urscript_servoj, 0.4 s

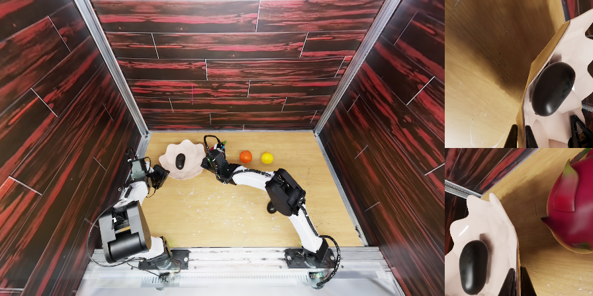R joints 48 131 96 4 11 61, 438 152 107, 69 51 -52, 1 -72 -69, 4. L joints 19 83 43 -11 31 -45, 361 336 112, 67 -31 -67, 50 -48 72, 5. Camera -112 64 897, 63 0 -78, -1 -100 0
servoj([0.8425, 2.2909, 1.6782, 0.0758, 0.1862, 1.0634]) # right
rq_move(243) # right
servoj([0.3287, 1.4461, 0.7584, -0.1933, 0.5383, -0.7846]) # left
rq_move(240) # left

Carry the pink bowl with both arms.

servoj([0.8750, 2.0583, 1.2805, 0.2284, 0.2474, 1.1012]) # right
rq_move(255) # right
servoj([0.1956, 1.2228, 0.5711, -0.2124, 0.4473, -0.8567]) # left
rq_move(255) # left
